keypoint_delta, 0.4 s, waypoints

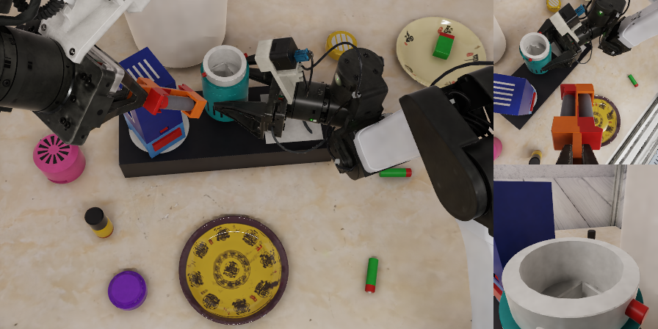R -14 634 411, -98 0 20, 20 0 98, 66. L -100 411 258, 53 78 33, 70 -19 -69, 5. Camera 745, 2 91 42, 100 -2 0

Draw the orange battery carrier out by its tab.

R500514501503500509497500487 L500500500497501504504499497
